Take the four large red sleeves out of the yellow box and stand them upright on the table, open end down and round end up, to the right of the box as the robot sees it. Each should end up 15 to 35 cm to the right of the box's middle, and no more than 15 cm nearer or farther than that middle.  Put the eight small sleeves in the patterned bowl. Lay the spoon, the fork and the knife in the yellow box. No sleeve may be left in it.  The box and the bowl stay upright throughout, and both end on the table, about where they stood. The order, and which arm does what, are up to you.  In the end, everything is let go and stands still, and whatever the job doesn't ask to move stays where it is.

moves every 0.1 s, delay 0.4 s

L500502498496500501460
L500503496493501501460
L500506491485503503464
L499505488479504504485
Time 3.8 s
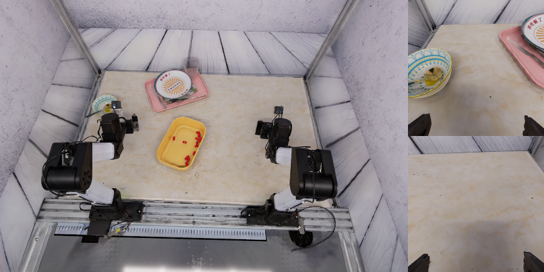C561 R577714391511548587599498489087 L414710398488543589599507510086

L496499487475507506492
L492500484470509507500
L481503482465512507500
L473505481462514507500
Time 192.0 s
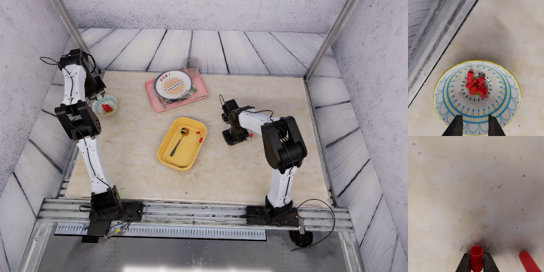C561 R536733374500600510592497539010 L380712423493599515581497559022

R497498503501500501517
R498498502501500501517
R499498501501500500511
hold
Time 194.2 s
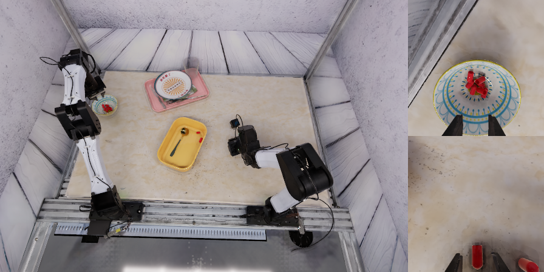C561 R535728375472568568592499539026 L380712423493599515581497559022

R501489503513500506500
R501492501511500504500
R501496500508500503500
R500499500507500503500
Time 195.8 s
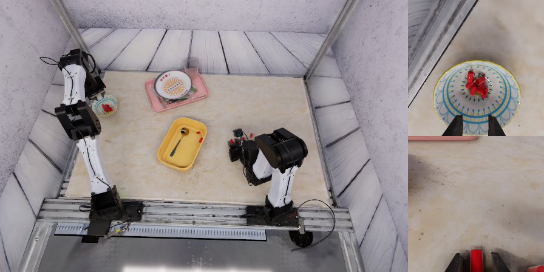C561 R535733376466546582592499538026 L380712423493599515581497559022

R501502498
R501502499
R500502499
R500502499
R501502499
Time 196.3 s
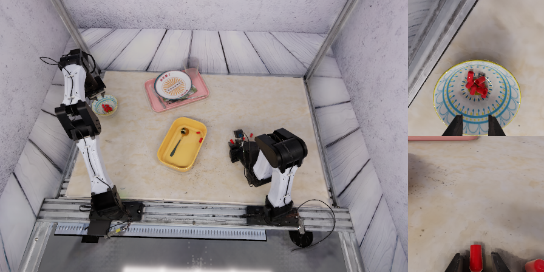C561 R535733375466546582592499538026 L380712423493599515581497559022

R501502499
R501502499
R500502499
R500502499
R500502499
R500502499
R501502499
hold
R500502499
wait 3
R498501501499498499500
R497501502
R497501503
R497502502
R498502502
R498502502
R498501502
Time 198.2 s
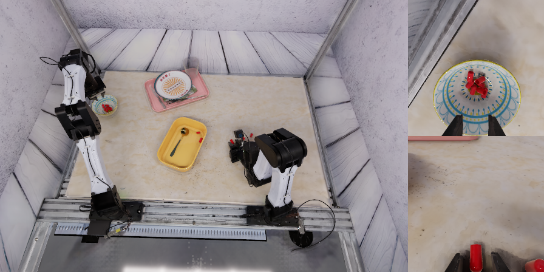C561 R535733375466545582592499539026 L380712423493599515581497559022

R498502502
R498502501
hold
hold
R500502499499499500481
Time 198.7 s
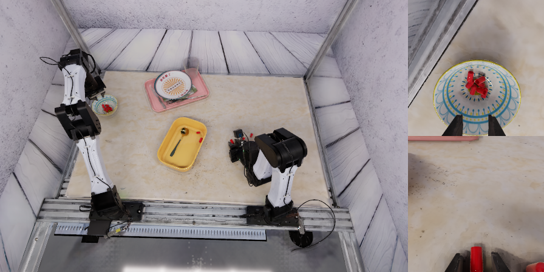C561 R535733375466545582592499539026 L380712423493599515581497559022

R500502499499499500481
R502501499500500500490
R503502500
R503501500
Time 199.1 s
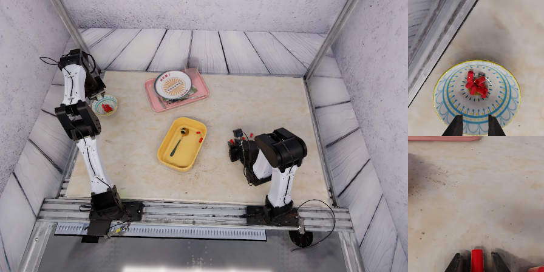C561 R534733376465546582592499540026 L380712423493599515581497559022

R503501500
R503501500
R503501500
R503501500
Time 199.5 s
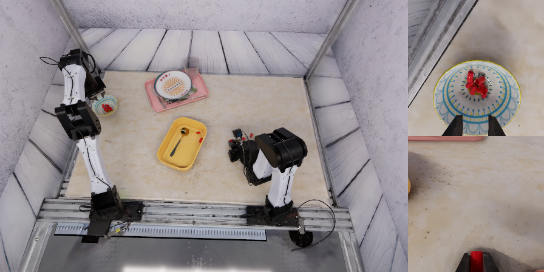C561 R533733375463546581591500542011 L380712423493599515581497559022

R502501499
R502501499
R502501499
R502501499
R502501499
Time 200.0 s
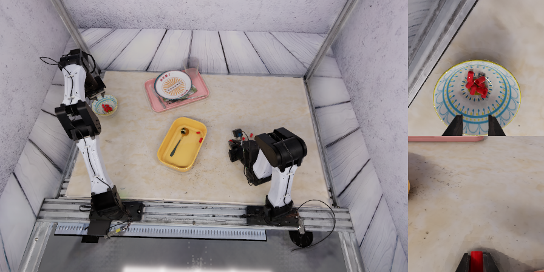C561 R534733375463545581591500542011 L380712423493599515581497559022

hold
hold
R502505497496501498500
R502508495492501496500
R505515489485501493500
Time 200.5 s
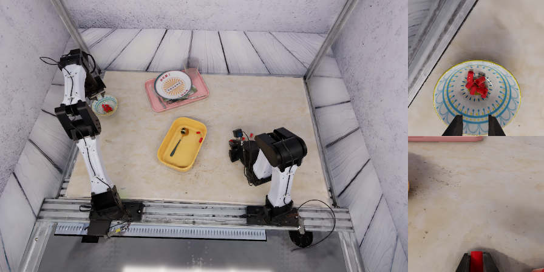C561 R534733375463545581591500541010 L380712423493599515581497559022

R507521484479500490500
R507522481474500488500
R507521479472499487500
R507518478470499487500
R508515476470499486500
R508511474469499486500
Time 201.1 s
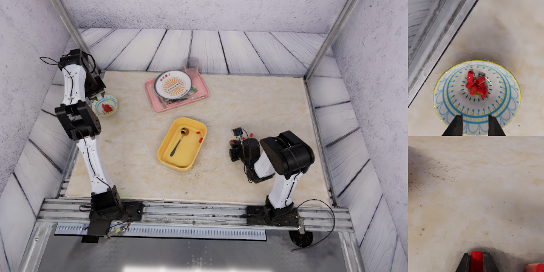C561 R535733375466553578592499540010 L380712423493599515581497559022

R508508473468498486500
R508503472467498485500
R507499472466498485500
R506494473465498485500
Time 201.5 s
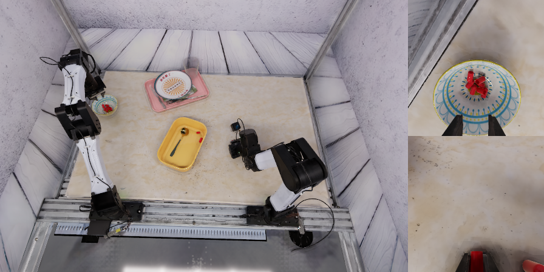C561 R536733374472571565592500540010 L380712423493599515581497559022

R503488478466498486500
R501483481467498486500
R498477483468498487500
R496474487468498487500
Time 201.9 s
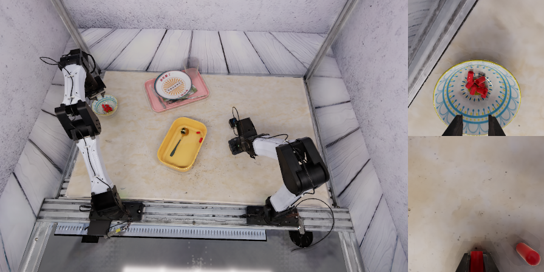C561 R538733371484590541592499539010 L380712423493599515581497559022

R495473490468499488500
R493476495470499489500
R492478497472500489500
R490483500477500491500
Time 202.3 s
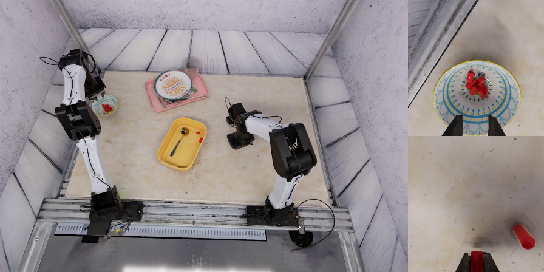C561 R540731368497599511592498539010 L380712423493599515581497559022

R488487503482500494500
R487491504489500497500
R486493506495500500500
R486497506
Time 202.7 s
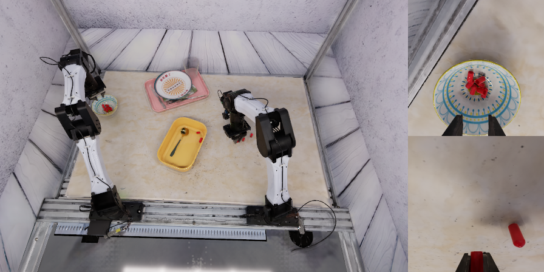C561 R539726372511597478591499540010 L380712423493599515581497559022

R486500507503500503500
R486503506504500503500
R487505505504500504500
R487507505504500504500
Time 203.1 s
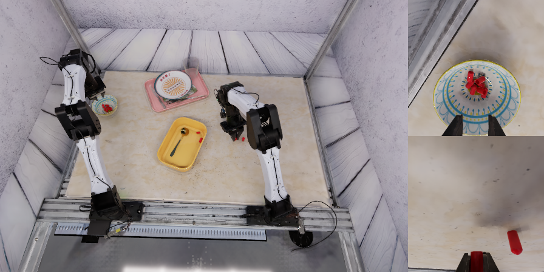C561 R538727375516593466591499541010 L380712423493599515581497559022

R487508505504500504500
R487507506504500504500
R487507506504500504500
R487506506503500503500
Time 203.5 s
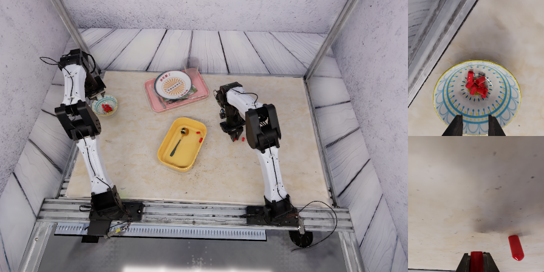C561 R538728375517592465591499541010 L380712423493599515581497559022

R487506505503500503500
R487504505503500503500
R487500506504500504500
R487500506504500504500
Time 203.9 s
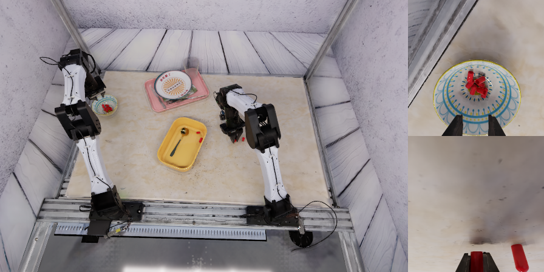C561 R538731374517592464591499541010 L380712423493599515581497559022

R487500506504500504500
R487500506504500504500
R487500506504500504500
R487500506504500504500
R488500506504501504500
R489500506504501504500
R489500506504501504500
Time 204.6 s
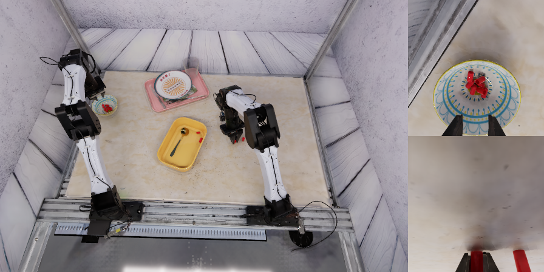C561 R538732374518592464591499541010 L380712423493599515581497559022

R490500505503501504500
R493500503503500504520 L508500499500506500512
R497500502503500504520 L516500498500512500512
R500498499501500503514 L531498494500523500506
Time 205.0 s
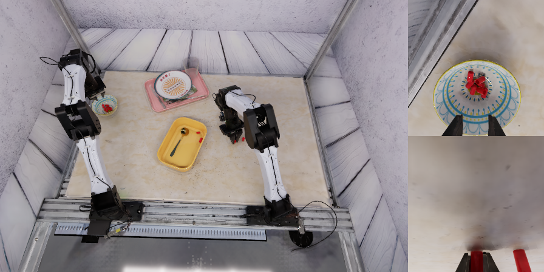C561 R538732374518591464591498541010 L380712423493599515581497559022

R506496497 L544491495503533500500
R508486496498501500500 L560486491504542499500
R509476494497501499500 L570486488504548498500
R506463498501504498500 L576489484504550496500
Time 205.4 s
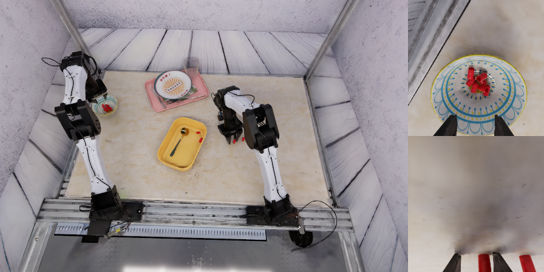C561 R535733375516593466591499541029 L382715420494599511583498555034

R505450502505506497500 L578492481504551495500
R508435510518511497500 L579495479504551494500
R511425516529516497500 L579494478505551493500
R537430515537519499500 L579494478507551492500
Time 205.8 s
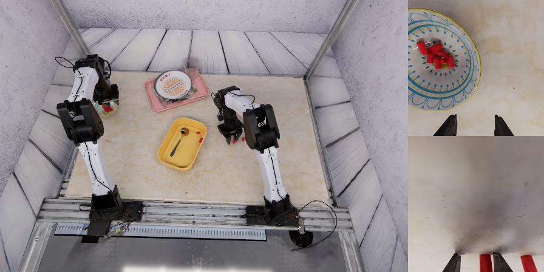C561 R535733375515593467591500541029 L398713415500599510597498525034

R562444515542522500500 L580494478508551491500
R586467508539522501500 L580493478509551490500
R599480511537523502500 L580493478510550489500
R594486510534521502500 L580494477511550489500
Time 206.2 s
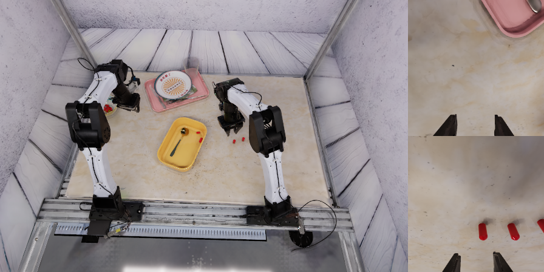C561 R533718379510598484595496531029 L428713404511599507595492469034

R584487508531517503500 L580494476512549488500
R570488506526513502500 L576493477512545488500
R560489503522510502500 L572493478512542487500
R548492499516508501500 L563493481511537488500
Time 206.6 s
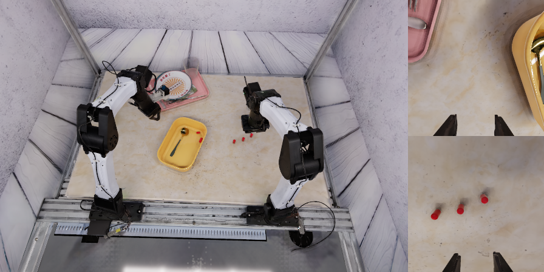C561 R557709374506599515600493505029 L454712394521598503566488426034

R540495495511508500500 L557493483510533488500
R525494497507504499500 L550495486510529489500
R515493499505502498500 L546497489509527490500
R509493500504500498500 L533503492506521492500
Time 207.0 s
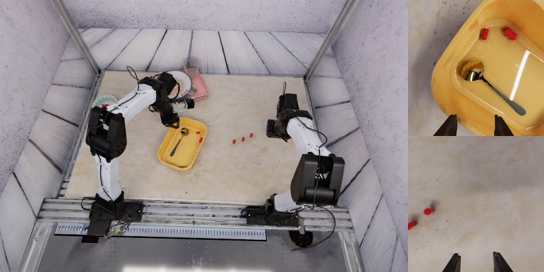C561 R579708372507593535599498485029 L477712384531595500525491404034

R508493499503501498500 L521509494503516494500
R508494498502501498500 L513510498501510495500
R508493498502501497500 L508511499499506496500
R508494498502501497500 L506511498498504498500
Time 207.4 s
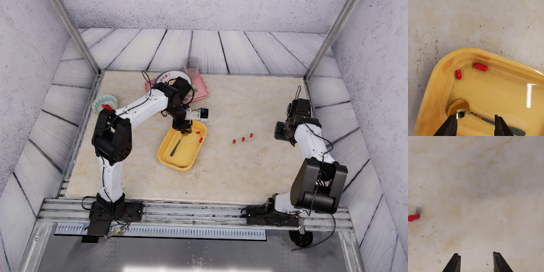C561 R585709371507591540598501480029 L491711378538593498496499400034

R506497498 L505511497497503498500
R504500498 L504511497497502498500
R503501499 L504511497497502498500
R502500500 L503510497497501499500
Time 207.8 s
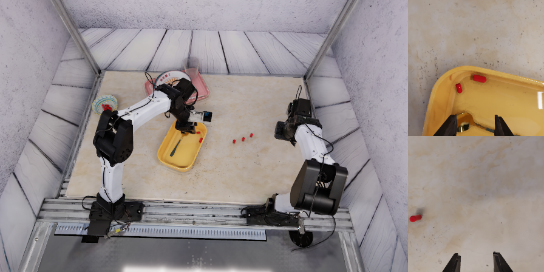C561 R586707371507591542598501481029 L495711377541591498486504401034

R502500500 L502506498
L502502499
hold
hold
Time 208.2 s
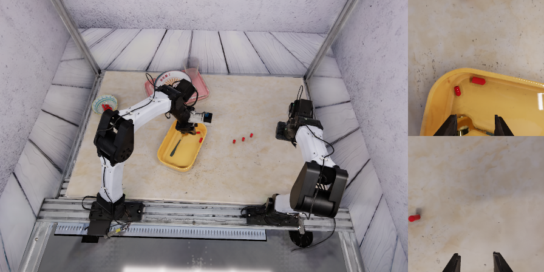C561 R586707371508590542598500481029 L495712376542591496485503401034

hold
hold
L495501502501498506500
L491502504502497511500
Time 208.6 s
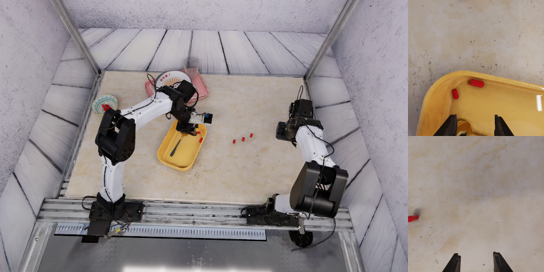C561 R587707371509590542598500480029 L496713376542590495485502401034

L505512506503496509500
L522520508504496505500
L525529506503497503500
L520531508504498501500
L507528507503497502500
L497526504501497503500
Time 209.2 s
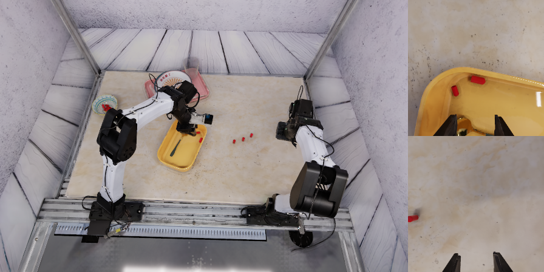C561 R587707371509590542598500480029 L496716376538593496485502401034

L496518504501497503500
L496510504501497502500
L497504505502497502500
L498501506502497501500
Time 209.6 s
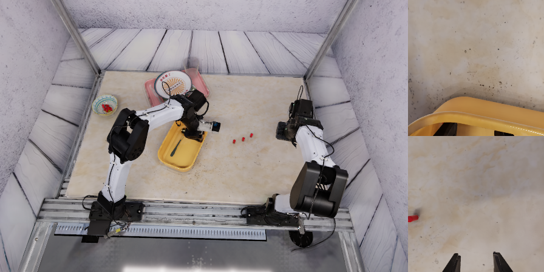C561 R587707371509590542598500480029 L502726374536593495484501401034

L498500505502498502500
L497500505501498502500
L497500504
L498500503
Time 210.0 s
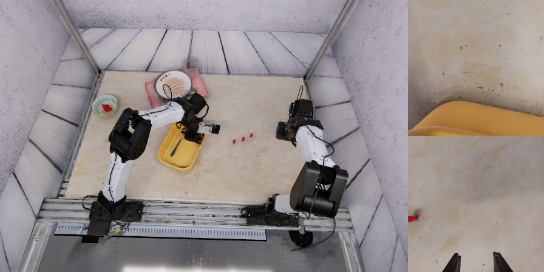C561 R587707371509590542598500480029 L502730374535593495484501401034

L499499503
L499499502
L500499502
L500498501
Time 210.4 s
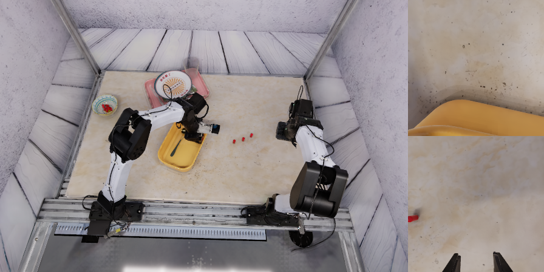C561 R587707371509590542598500480029 L501730375535594496485501401034

hold
hold
hold
hold
